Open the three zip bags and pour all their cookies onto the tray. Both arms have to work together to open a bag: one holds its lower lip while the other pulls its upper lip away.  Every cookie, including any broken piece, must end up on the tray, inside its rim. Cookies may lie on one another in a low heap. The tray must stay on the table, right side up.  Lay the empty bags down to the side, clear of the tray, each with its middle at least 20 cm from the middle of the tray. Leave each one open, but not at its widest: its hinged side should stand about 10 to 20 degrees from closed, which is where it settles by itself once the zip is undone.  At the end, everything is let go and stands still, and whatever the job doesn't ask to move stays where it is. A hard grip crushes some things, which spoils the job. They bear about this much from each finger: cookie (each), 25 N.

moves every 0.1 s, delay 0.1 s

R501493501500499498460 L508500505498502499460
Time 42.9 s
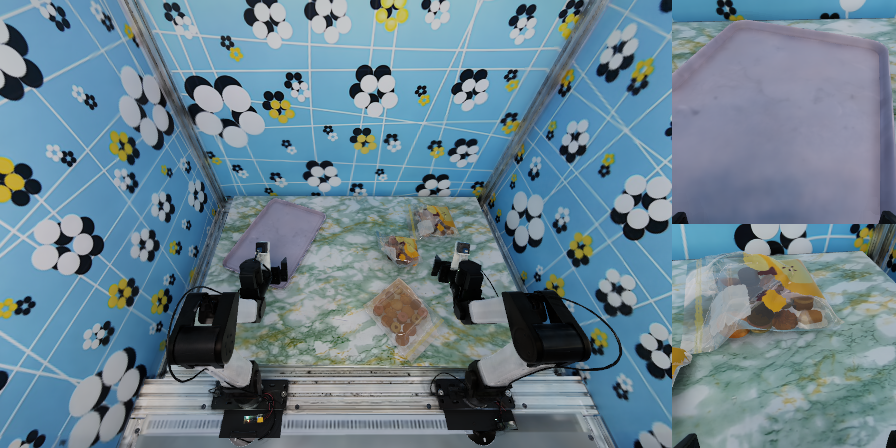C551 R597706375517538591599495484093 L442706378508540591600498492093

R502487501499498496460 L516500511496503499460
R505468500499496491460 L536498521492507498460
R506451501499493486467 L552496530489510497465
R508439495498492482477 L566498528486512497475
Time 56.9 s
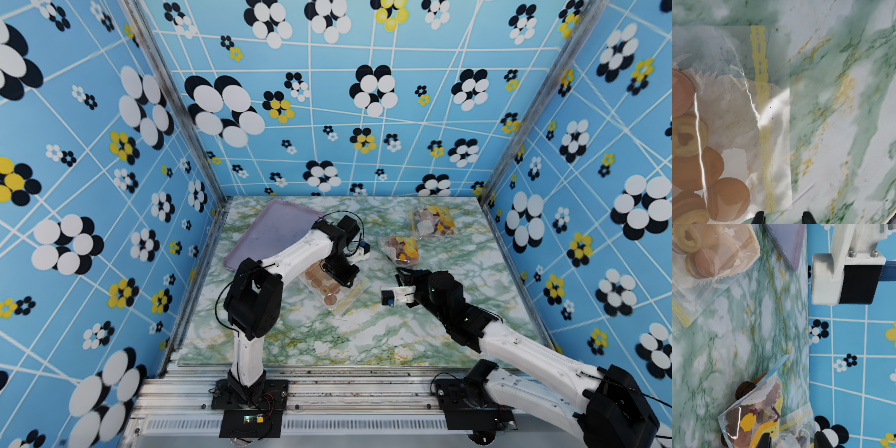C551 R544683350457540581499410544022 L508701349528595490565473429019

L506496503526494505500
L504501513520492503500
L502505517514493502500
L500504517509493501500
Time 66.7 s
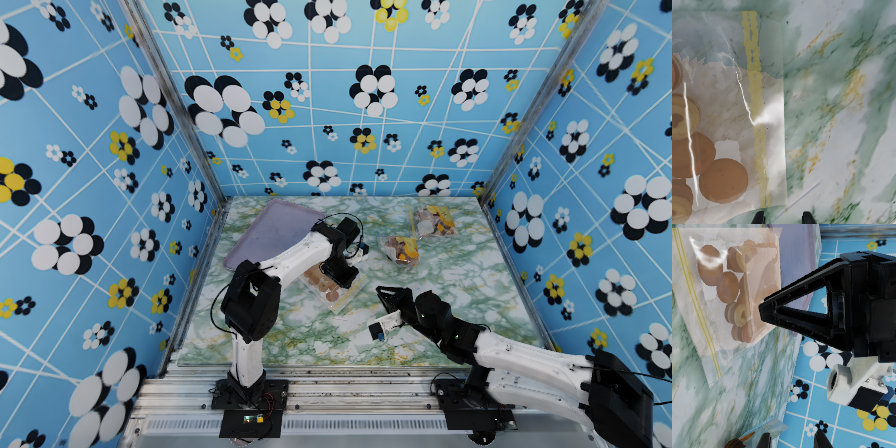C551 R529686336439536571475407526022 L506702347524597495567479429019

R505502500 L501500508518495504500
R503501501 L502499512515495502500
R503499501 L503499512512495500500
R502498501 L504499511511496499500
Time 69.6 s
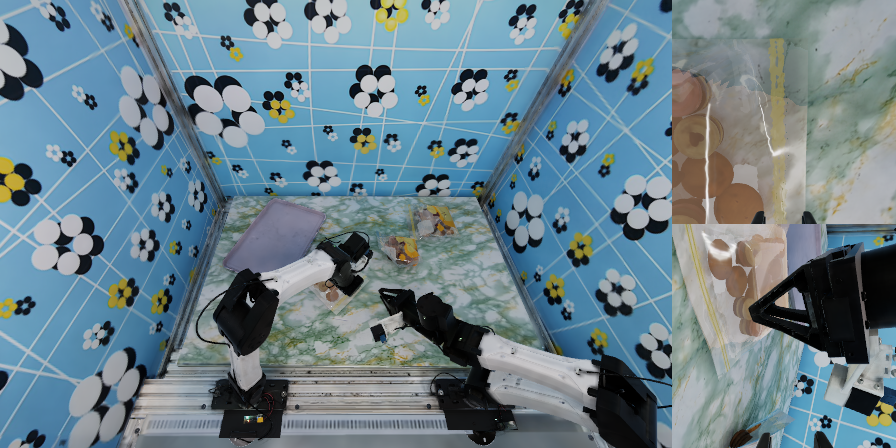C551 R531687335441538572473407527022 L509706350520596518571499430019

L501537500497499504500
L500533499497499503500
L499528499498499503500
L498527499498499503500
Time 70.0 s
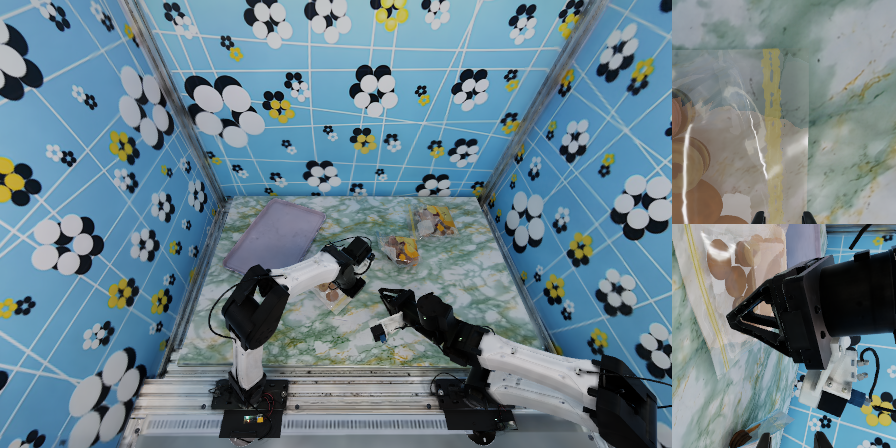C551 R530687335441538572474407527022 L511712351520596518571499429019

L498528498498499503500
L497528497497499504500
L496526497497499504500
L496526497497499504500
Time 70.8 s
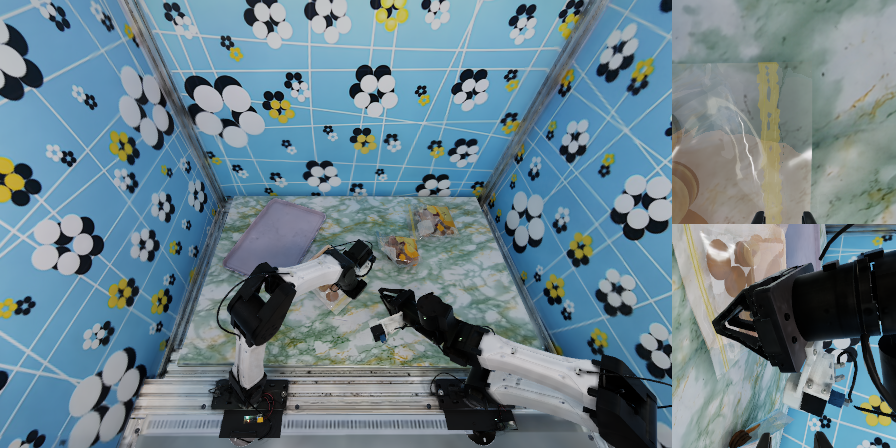C551 R530687335441537572474407527022 L512717353521596519571499429019

L493520495496499504500
L493520494496499504500
L493519495496499504500
L493517495497499504500
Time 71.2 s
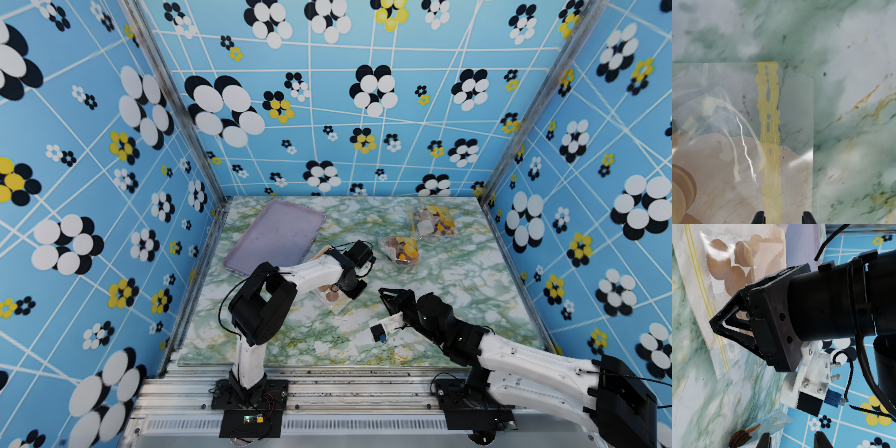C551 R530687335441537572474407527022 L512718353520596519571499429019

L495511496498499503500
L495509496498499502500
L494509497498499503500
L494507497498500503500
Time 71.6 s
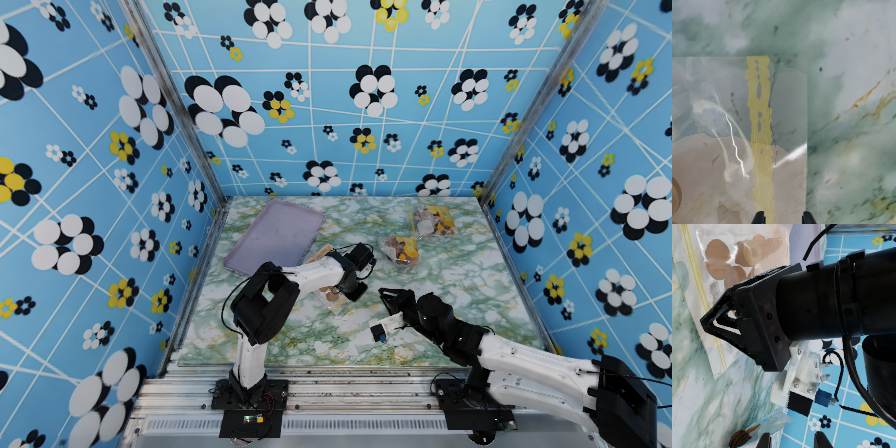C551 R530687335441537572474407527022 L513720352520596518570499429019

L494507497498500503500
L494506497498500503500
L495506498498500502500
L495506498
L495506498
L495506497498500503500
L494506497498500503500
L494506498498500502500
L495506498
L495506498
L494506497498500503481
L494506497498500503481
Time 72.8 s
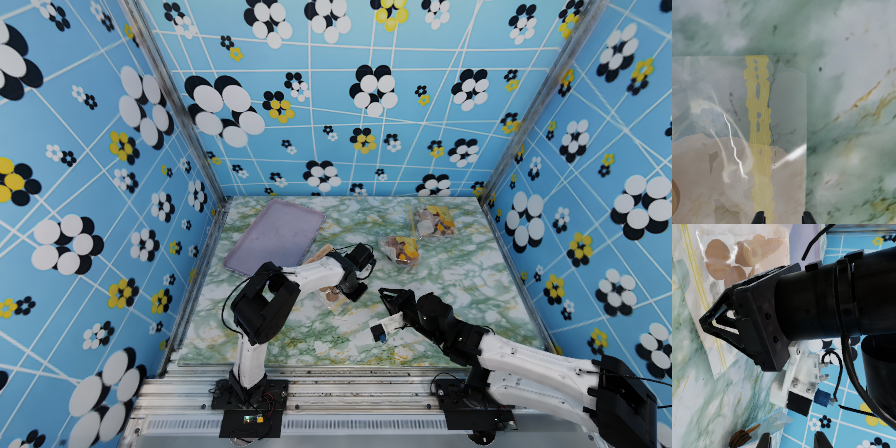C551 R530687335441537572474407527022 L512720352519596518571499429012

L496504497498500502495
L498503496
L498503496
L498503496
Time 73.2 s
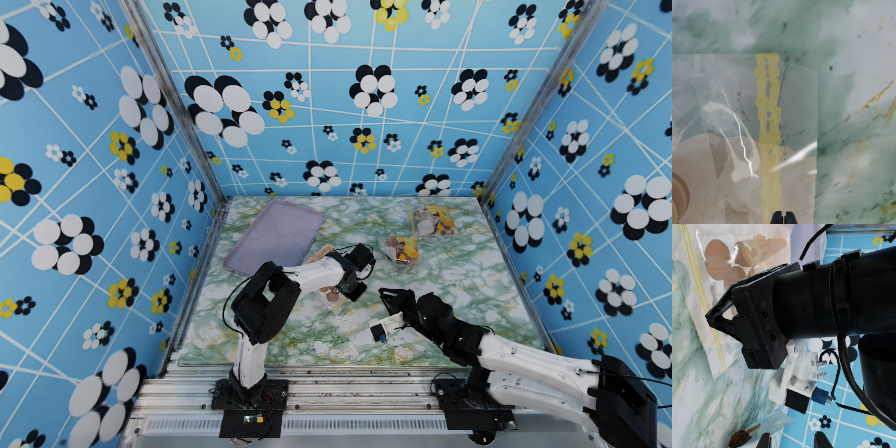C551 R530687335441537572474407527022 L512720352518596519571500430002

L498503497
L498503497
L498503497
L498503497
L498502497
L498502497
L499496496
L500491495497501500498
L502482493496501498498
L504473490494502497498
L506462489492504494498
L508452488491505491498
L507444492491506488498
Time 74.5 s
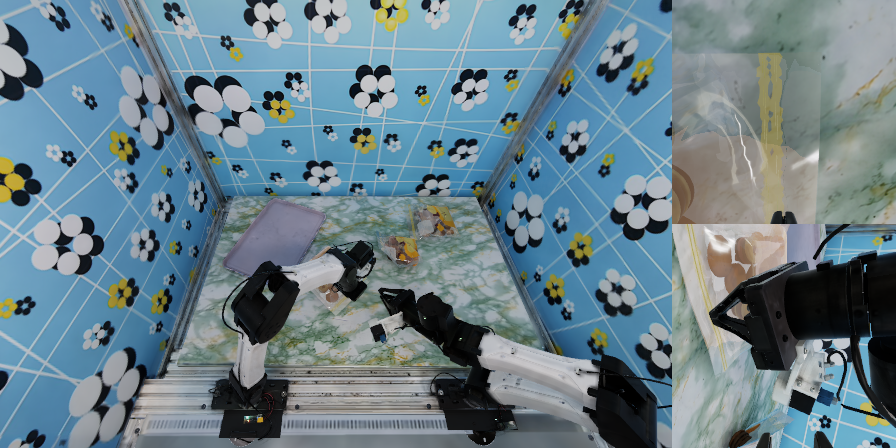C551 R530687335441537572474407527022 L511718351517598513571497429002

L507436495491507485498
R498500501 L505433500492507483498
R497500503 L503432503494508483498
R491501511502500501500 L503436505497508483498
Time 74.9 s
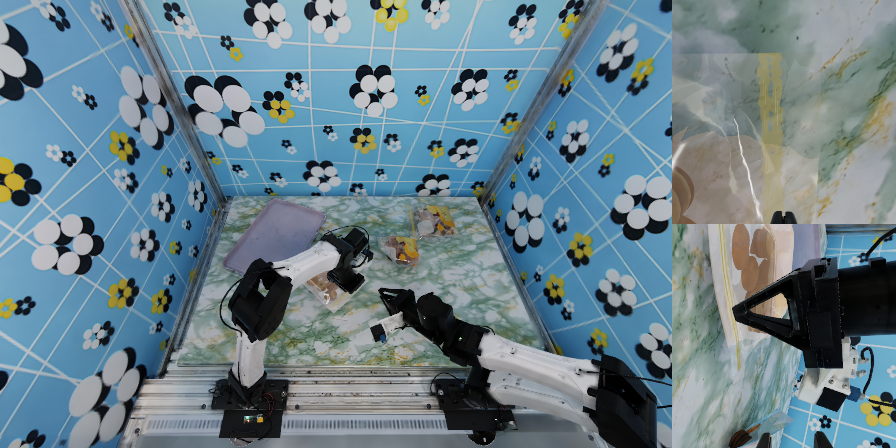C551 R530687335441537572474407527022 L510711349522597499569484430002

R485500519504501502500 L503442504499508484498
R479499527506501504500 L505452502500507486498
R474495532507501505500 L507458502502507488498
R474486531508500507500 L508464502504506490498
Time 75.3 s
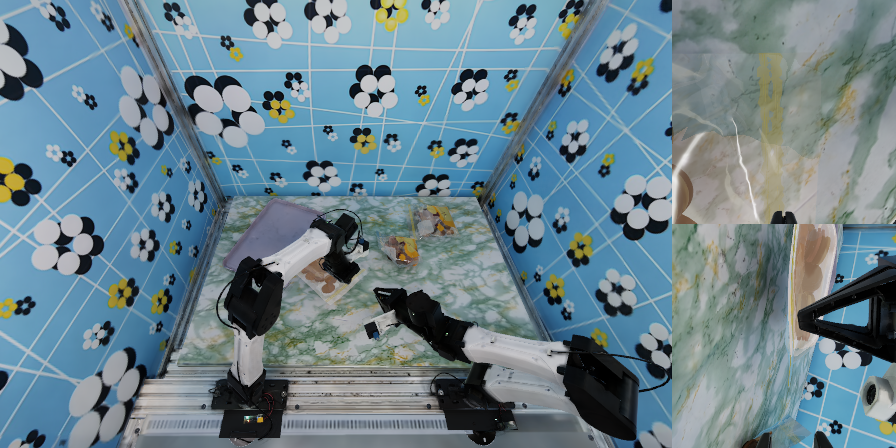C551 R527695340444542572470409529022 L508701351532594490565471430002

R474480528508499508500 L510468503506505491498
R482478518507499508500 L510471504506504491498
R488481510505499506500 L510472506507503491498
R493484505504499505500 L510472507507503491498
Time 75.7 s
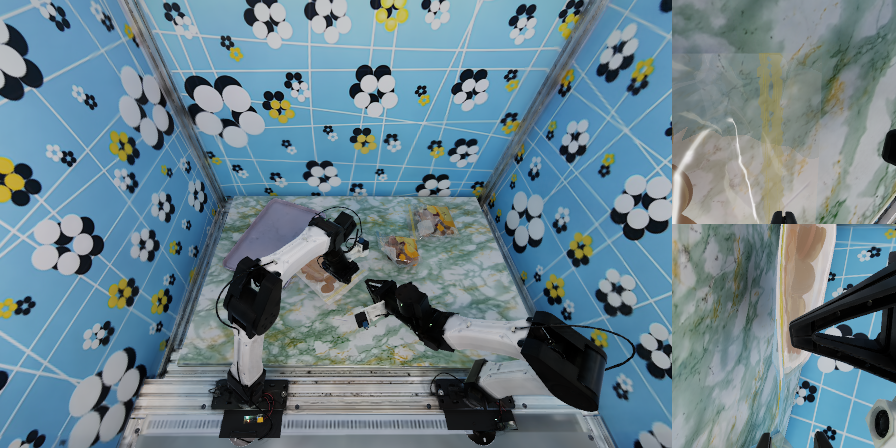C551 R522694347443537574473407526022 L508699350533594487563468429002

R494488504503499503500 L510472507507502492498
R494489504502499503500 L508473507507502493498
R495491503502499502500 L506477505506501494498
R496492503 L503483502505501496498
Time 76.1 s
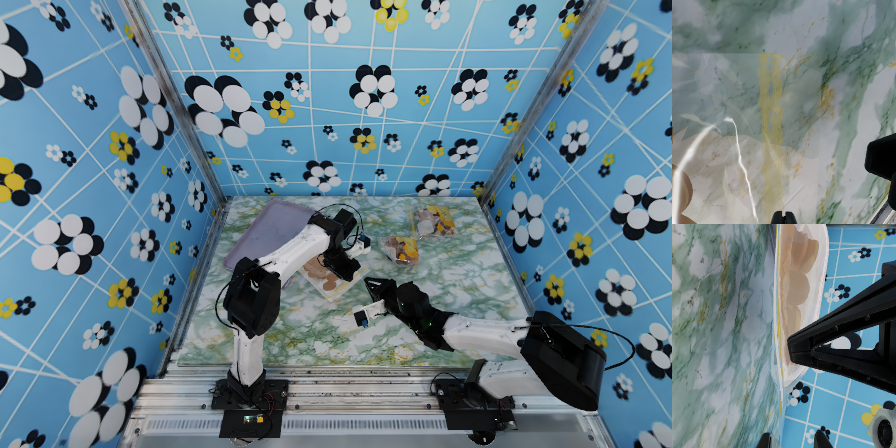C551 R521692347442534574475406524022 L510696351536592489561467428002

R498496502 L502490501503500497498
L501496502
L501501502
L501502502
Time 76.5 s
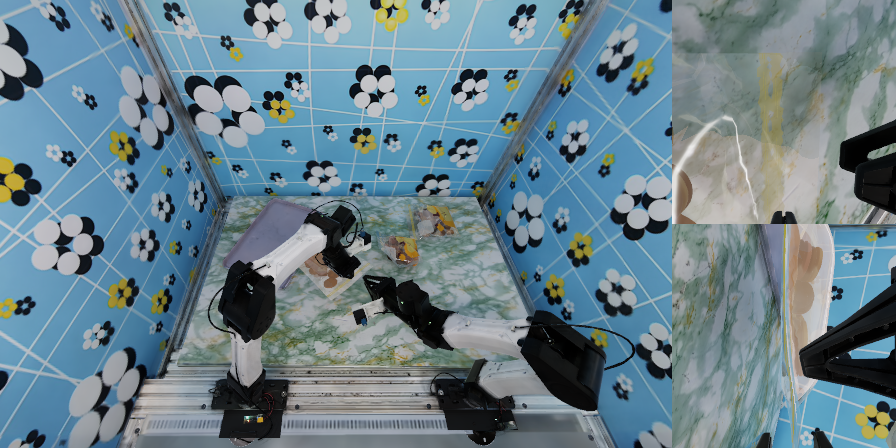C551 R520691348441532574476406522022 L510692351539592491559468426002

L501502502
L501502502
L500502501
L500502500
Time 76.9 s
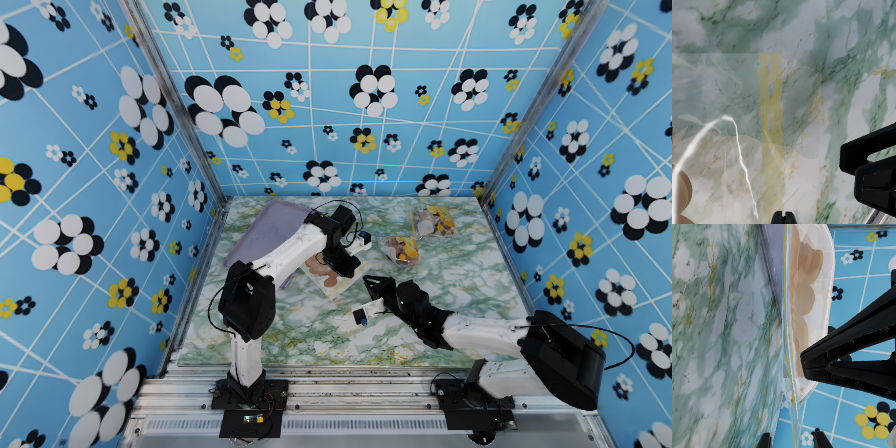C551 R520691348441532574476406522022 L510692351540591492559468426002

L500502500
L500502500
L499502500
L499502500
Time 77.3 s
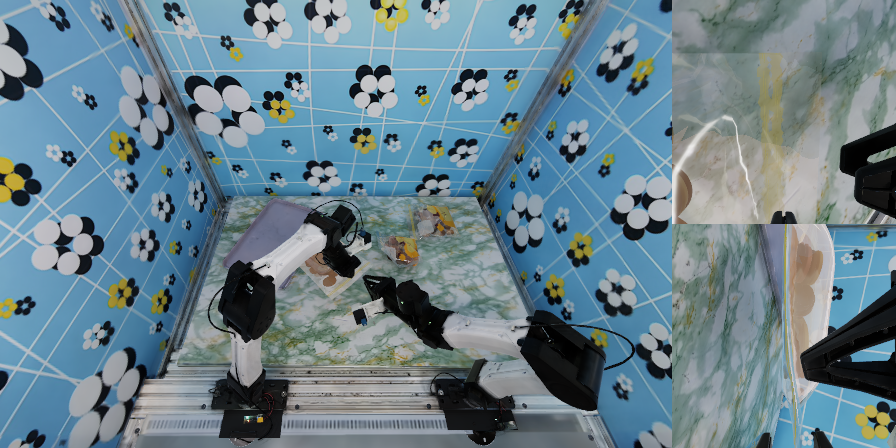C551 R520691348441532574476406522022 L510692351540591492559468426002

L500502500
L500502500
L500502500
L500502500
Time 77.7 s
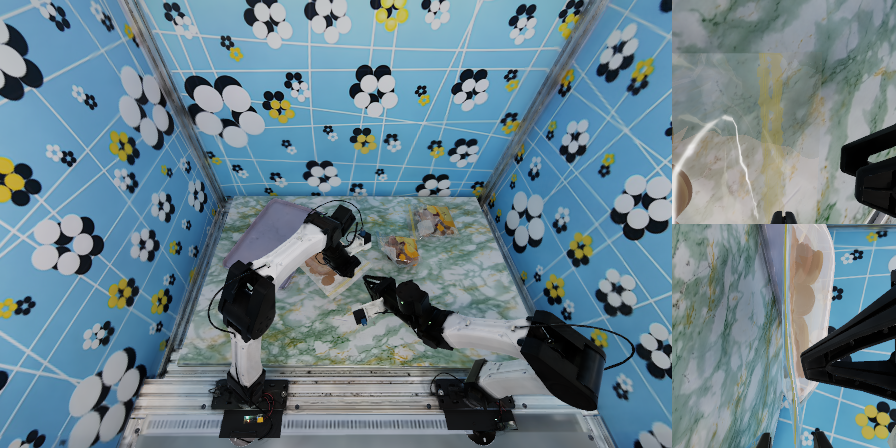C551 R520691348441532574476406522022 L510692351540591492559468426002

R498501502 L500502500
R496501504 L500502499
R493502509 L500502499
R491501512501500499500 L500502499
R490501512 L500502499
R491501510 L500502499
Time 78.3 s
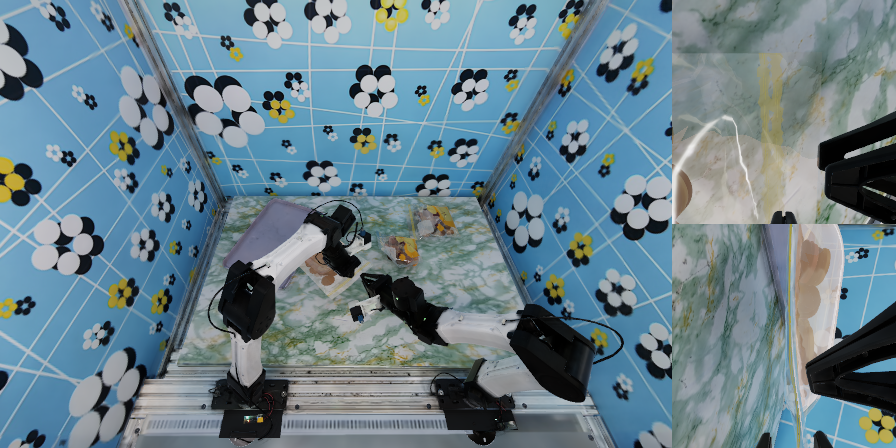C551 R518692351442534574475406523022 L510692351540591492559468426002

R494500507 L500502500
R496499504 L500502500
R497498502 L500502500
R498498500
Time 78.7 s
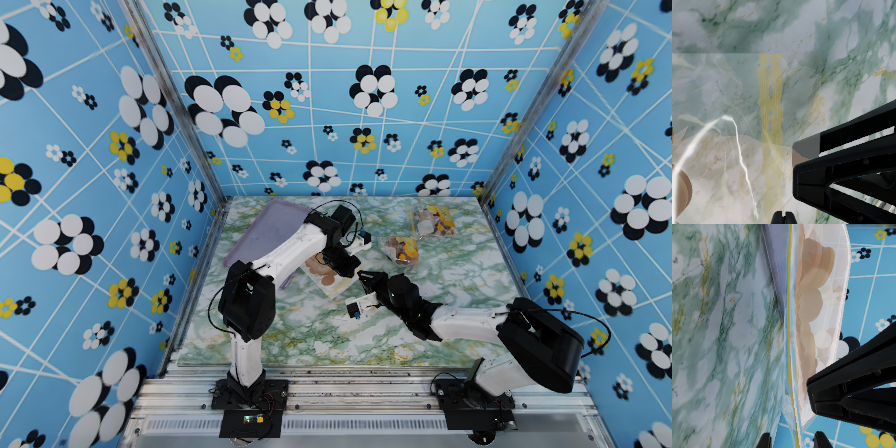C551 R517693353443534575474406523022 L510692351540591492559468426002

hold
hold
R499499500500500501479
R499500500500500500479
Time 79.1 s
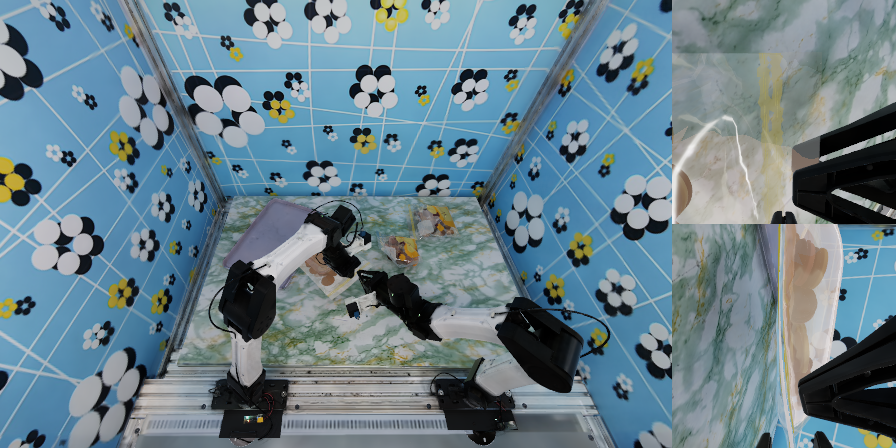C551 R516693353442533575474406522014 L510692351540591492559468426002

R499499500500500501494
R499495500
R499495500
R499495500
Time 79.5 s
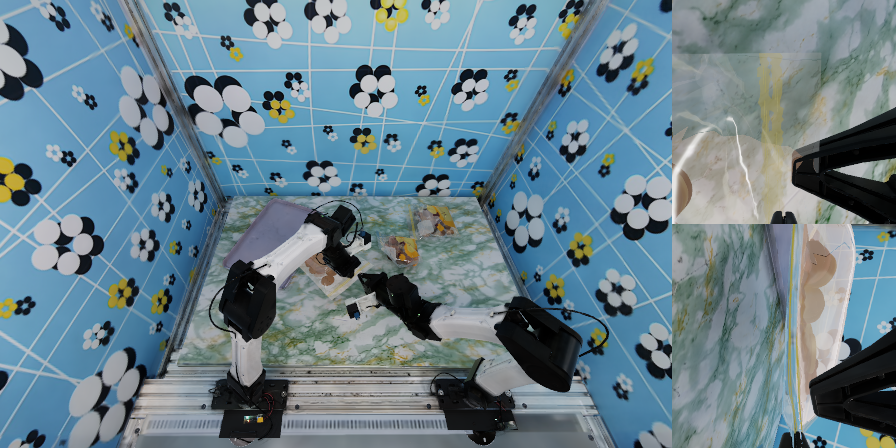C551 R516694353443535574473407523002 L510692351539592492559468426002

R499495500
R499495500
R499495501
R500496501 L500499499
R500497501501500503499 L499497500498500499498
R500499500502500504499 L499494500497500497498
R500501499504500505499 L498491501494500496498
R500503499505500505499 L497488502492501494498
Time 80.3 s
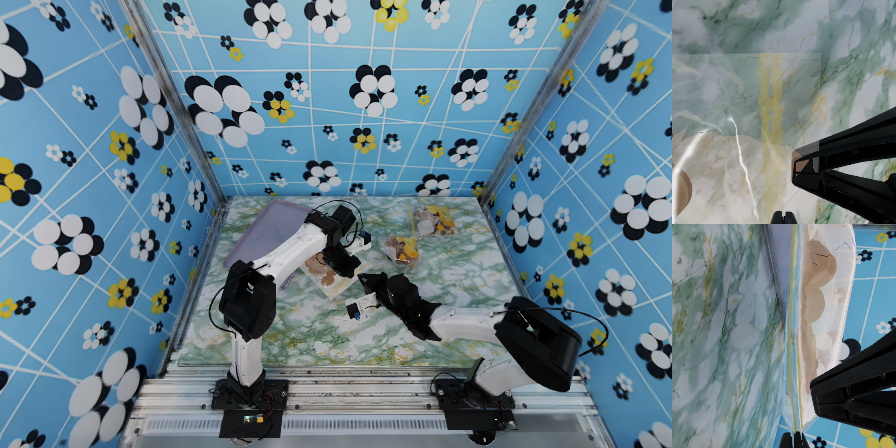C551 R516694353442534574473406522002 L510692351539592492560468426002

R501504500505500505499 L497486503491501492498
R501504500505501505499 L497486504491501492498
R502504500506501505499 L498486504491501492498
R502504500506501505499 L498486504491501491498
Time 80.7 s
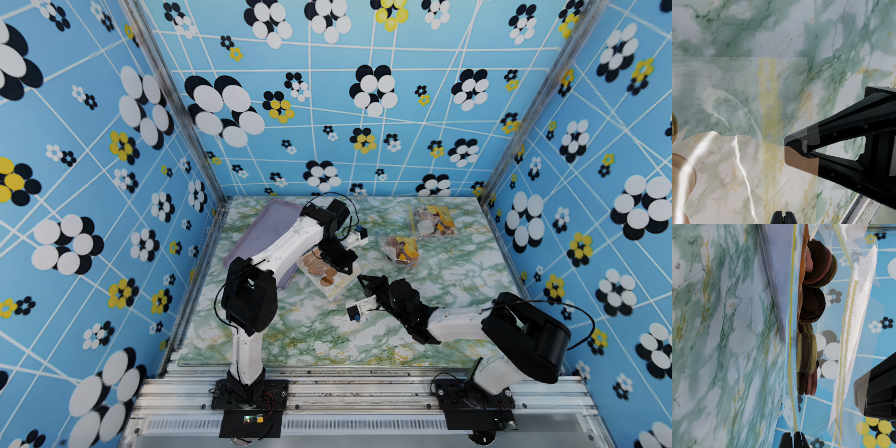C551 R516696353440528575478404518002 L509688352545588484558458430002

R503503500505501504499 L499488503493501492498
R502501500504501503499 L499490502494501493498
R502499500504501502499 L500492502496501495498
R503498501503501501499 L501494501498501496498
